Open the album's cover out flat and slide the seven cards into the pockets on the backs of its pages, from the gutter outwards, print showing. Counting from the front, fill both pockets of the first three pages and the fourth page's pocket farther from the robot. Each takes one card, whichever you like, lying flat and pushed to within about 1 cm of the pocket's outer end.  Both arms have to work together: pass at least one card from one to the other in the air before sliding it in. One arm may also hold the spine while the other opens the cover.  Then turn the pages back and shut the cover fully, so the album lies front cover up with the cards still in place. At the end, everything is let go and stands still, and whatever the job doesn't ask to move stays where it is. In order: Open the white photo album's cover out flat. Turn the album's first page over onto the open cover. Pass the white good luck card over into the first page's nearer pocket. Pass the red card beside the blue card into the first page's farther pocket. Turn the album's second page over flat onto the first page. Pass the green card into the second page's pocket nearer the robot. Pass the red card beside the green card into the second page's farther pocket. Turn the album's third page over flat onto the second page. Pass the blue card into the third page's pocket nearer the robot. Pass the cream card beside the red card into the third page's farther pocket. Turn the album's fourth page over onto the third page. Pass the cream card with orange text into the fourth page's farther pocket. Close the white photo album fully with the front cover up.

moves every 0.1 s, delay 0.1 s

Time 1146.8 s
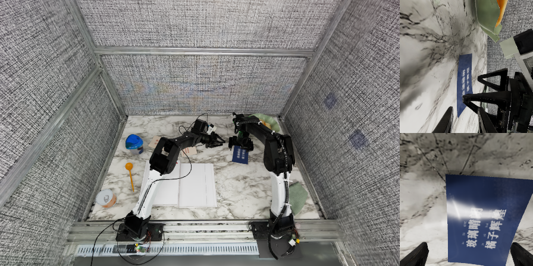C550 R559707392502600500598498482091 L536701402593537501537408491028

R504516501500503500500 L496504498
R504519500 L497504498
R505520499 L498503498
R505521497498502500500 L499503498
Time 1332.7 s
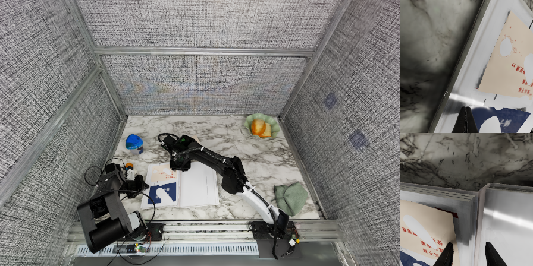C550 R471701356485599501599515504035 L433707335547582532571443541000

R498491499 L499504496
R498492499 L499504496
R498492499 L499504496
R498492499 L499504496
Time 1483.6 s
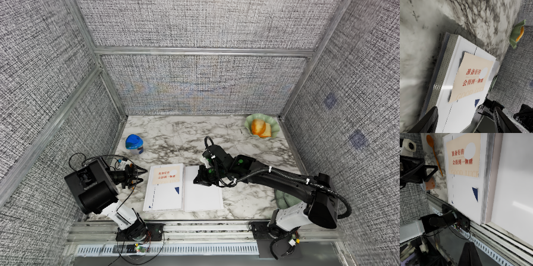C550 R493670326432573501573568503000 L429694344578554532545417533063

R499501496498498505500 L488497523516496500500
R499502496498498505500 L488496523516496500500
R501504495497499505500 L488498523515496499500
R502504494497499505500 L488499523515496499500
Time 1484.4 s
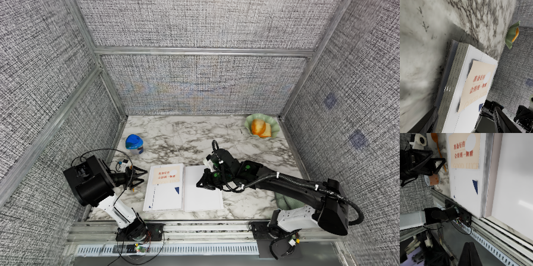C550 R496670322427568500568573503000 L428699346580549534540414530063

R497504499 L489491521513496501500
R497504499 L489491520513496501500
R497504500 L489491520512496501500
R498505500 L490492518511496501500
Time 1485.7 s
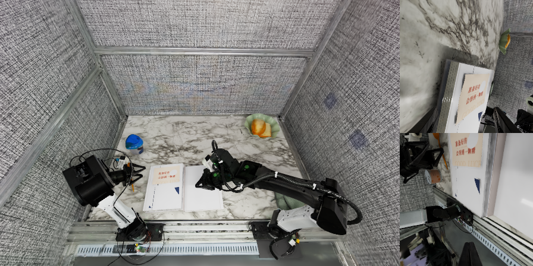C550 R495672322426567498567574502000 L426697351578545543540411521063

R514526500
R514523500
R511518502504499505500
R509513502505499505500
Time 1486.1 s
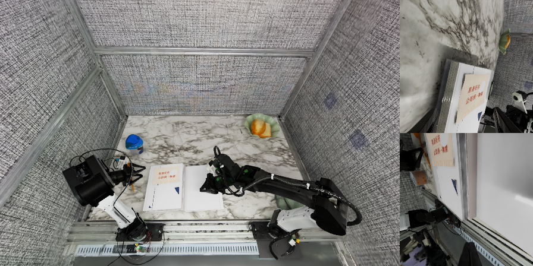C550 R501685322429570497570571498000 L426697351578545543540411522063

R510516502504498505500
R509516503505498505500
R508512503505498505500
R510517502504498504500
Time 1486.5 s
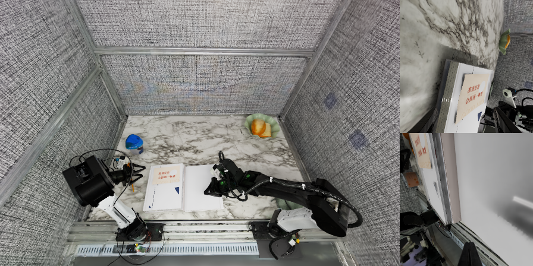C550 R506693322429570497570571498000 L426697351578545544540411521063

R508517503505497505500
R508516503504498504500
R504516502503497503500
R499514502504497503500
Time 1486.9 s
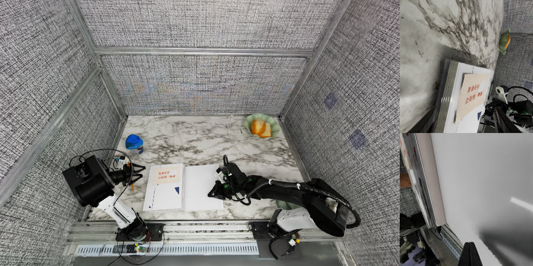C550 R510701322428569498569572498000 L426697351578545543540411522063

R498509502503498503500
R498509501503498503500
R498508502503498503500
R498508502503498502500
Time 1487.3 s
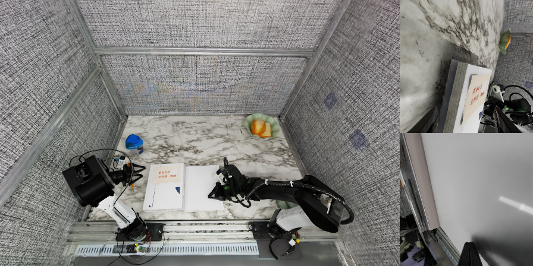C550 R510705322427568498568573500000 L426697351578546543540411522064

R499507501
R498505501
R498506501
R501507500501499500500
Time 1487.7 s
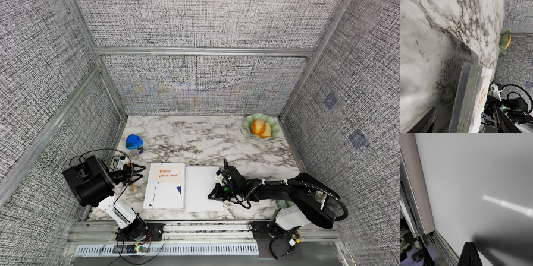C550 R510708323426568498568574501000 L426697351578546543540411522064

R503507498500500499500
R503504499
R503504499
R503504498
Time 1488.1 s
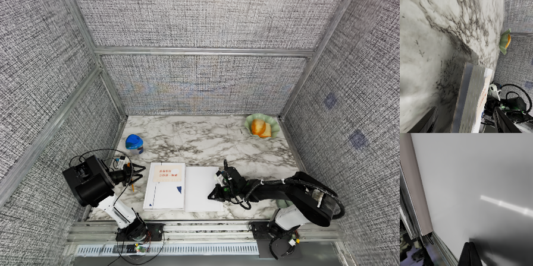C550 R510709323426567498567574501000 L426697351578546543540411522064

R503503498
R503504499
R503504498
R503503498
R503503498
R502503499
R502503499
R502503499
R502503499
R502503499
R502503499
R502503498 L502505500500500500507
R502503498 L505509500500500500507
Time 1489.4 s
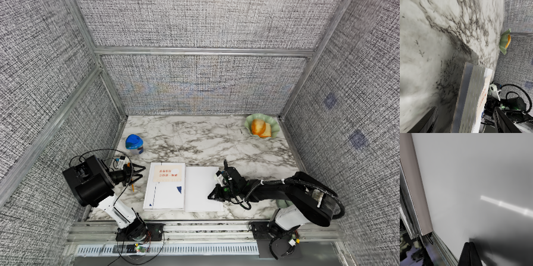C550 R510709323426567498567574502000 L426697351578546543540411522065

R502503498 L509510501
R502503498 L513510501
R502503498 L518506502
R502502498 L521502504
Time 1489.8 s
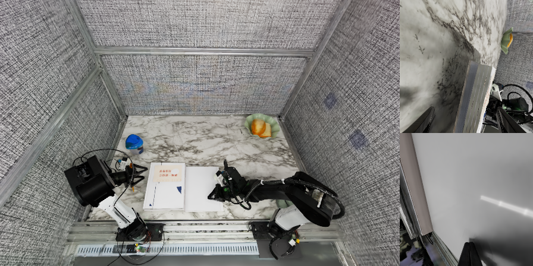C550 R510709323426567498567574502000 L429699350578546542540411523070

R502502498 L523500505
R502502498 L522499507
R502502499 L516499508502498498500
R501502499 L513499508502497497500
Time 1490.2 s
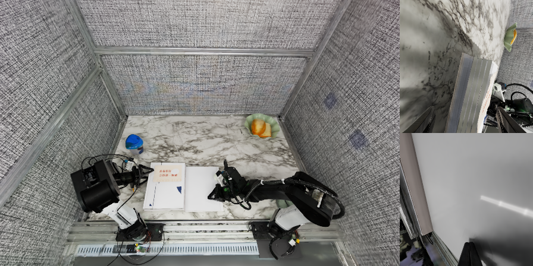C550 R510709323426567498567574502000 L436700350578548541543412523070

L512499508502497497500
L513498506502498497500
L511497507503499498500
L507497507503499498500
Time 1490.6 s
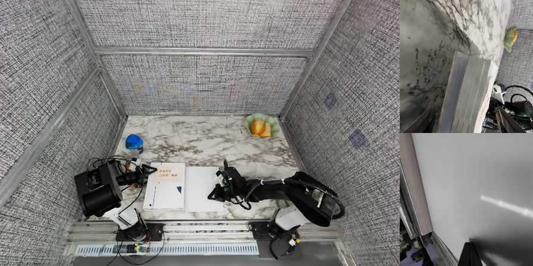C550 R510709323426567498567574502000 L440700350577549541542413524070

L508498505503499498500
L509497504503499497500
L511497504503499497500
L509497504502499497500
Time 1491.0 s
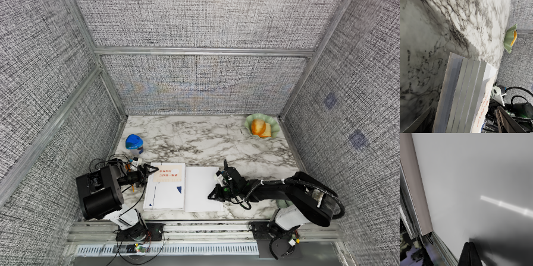C550 R510709323426567498567574502000 L442700351577549542543413523070

L506497504502500497500
L504497503502500497500
L503497502502500497500
L503497502502500497500
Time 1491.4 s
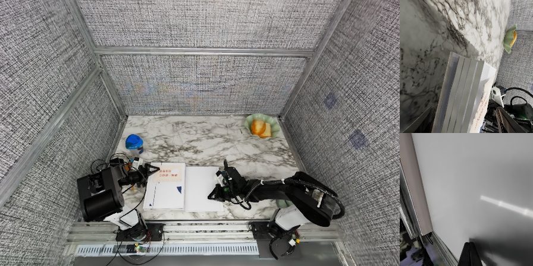C550 R510709323426567498567574502000 L443700351576549542542413524070

L503497502502500497500
L503497502502501497500
L503498502
L502499501
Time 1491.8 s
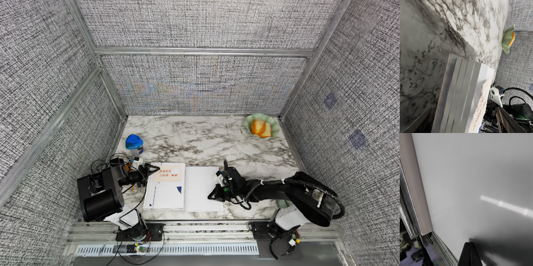C550 R510709323426567498567574502000 L443699351577547543541412523070

hold
hold
hold
hold
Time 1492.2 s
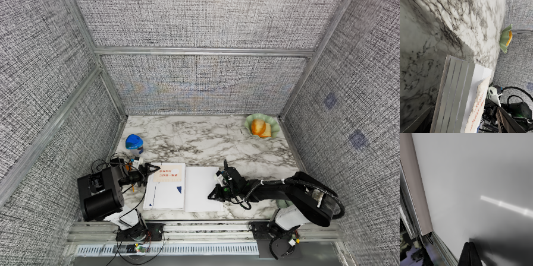C550 R510709323426567498567574502000 L444699352578545543539411522070

hold
hold
hold
R499486501500500500500 L500497500
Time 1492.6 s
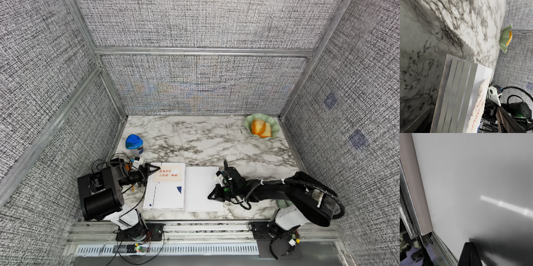C550 R510709323426567498567574502000 L444699352578545543539411522070

R497471501501499501500 L499494501500500502500
R496469502 L499494501
R486457505503499505500 L499490501
R474444510506499509500 L499487502
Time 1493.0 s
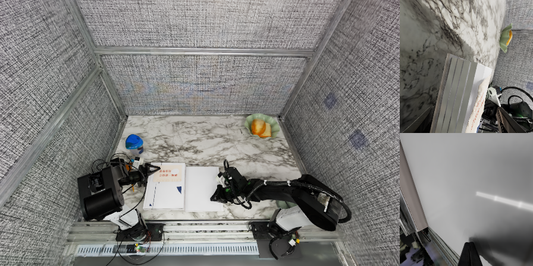C550 R514709320431572495573569497000 L444699351578545543539411523070

R467433513508499512500 L499485502500499503500
R463427512508499513500 L500481502500499504500
R464427511507500512500 L500479502499499504500
R465428509506500511500 L500477502498499504500
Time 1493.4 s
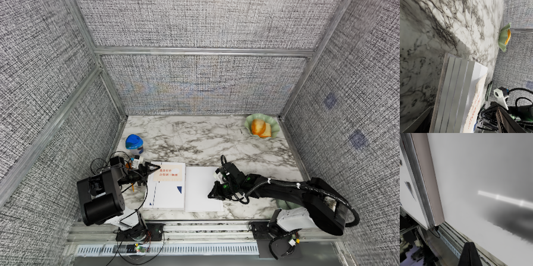C550 R508697321431572494572569498000 L445694351578546543541411521070

R472440508506501511500 L499484502497498503500
R470432508506501512500 L502478502496498505500
R467422507506501512500 L505470502495498507500
R467426508507500513500 L504473503496498507500
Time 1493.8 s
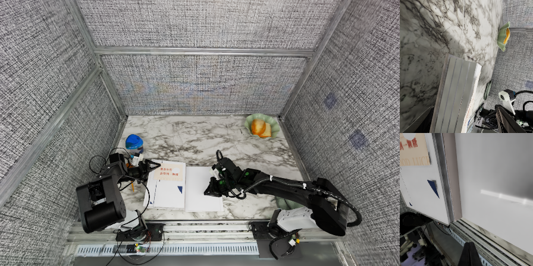C550 R504688321431573494573569498000 L446690352578548541542412522070

R474441508507500513500 L508470502495497508500
R486465505505501510500 L512471501493496509500
R488471504504501509500 L511474501494496508500
R485468506505500511500 L515472503493495510500
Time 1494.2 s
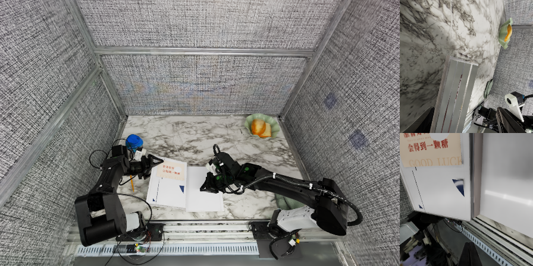C550 R500680321430571495572570498000 L451680352575554538549416523070

R484467506506499512500 L517474504491494512500
R484467506506499512500 L516476504492494512500
R486471506506499511500 L518475504493493512500
R490477504505499509500 L519477505493491513500
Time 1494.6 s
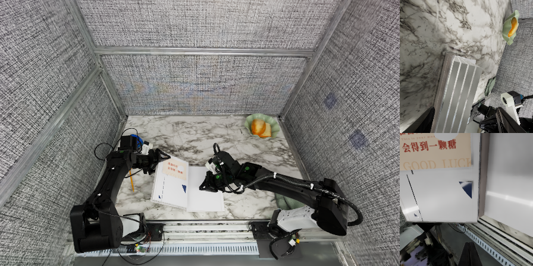C550 R498676322428569496569572499000 L459672352571562533556422526070

R494486502503499506500 L518479506494492513500
R497494501501499503500 L521481507495491513500
R498499500 L522485508494490514500
L520488509494490513500
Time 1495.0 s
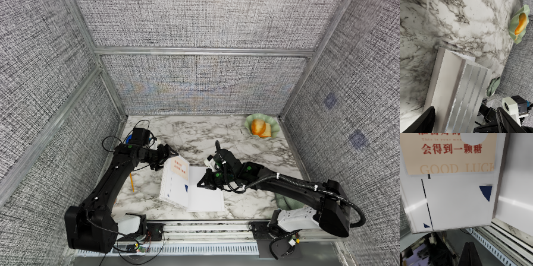C550 R496672323424564498564576502000 L469666352564571529565430529070

R501501500 L522489509495490512500
R503502500 L523491510495489512500
R503502500 L518492510498490510500
R508504501500501500500 L520493510498491509500
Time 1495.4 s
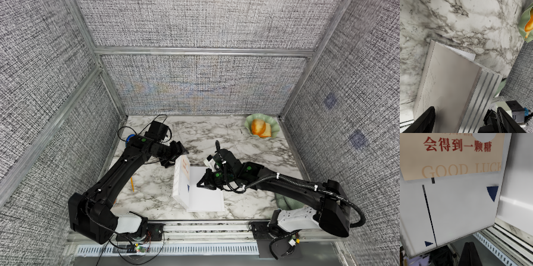C550 R496671323423564498564577502000 L480663352557579523572439533070

R513506501500501501500 L521495511499490510500
R518510500500500502500 L525495512500491509500
R522515500 L527496512501492507500
R523519501500500501500 L520497512502491506500
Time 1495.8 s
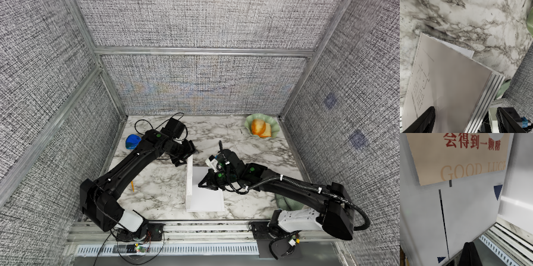C550 R499671323421562498562579502000 L491662352551584519576446536070

R522519500500499502500 L517498513503491505500
R520519499 L513499513503491504500
R517517499501498502500 L511499513503491504500
R513514499 L497488514505492502500
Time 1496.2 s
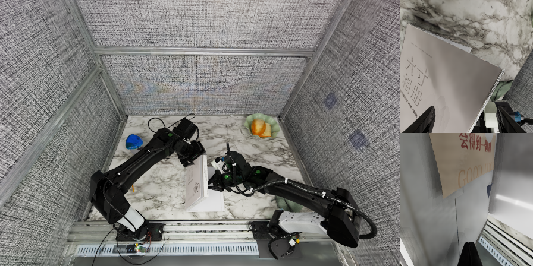C550 R505676323420560498560580500000 L499664352547586517577450539070

R511512499 L485478513506493501500
R507508499 L471468512506493500500
R505507499 L463462510507494499500
R504506499 L462460507508495498500
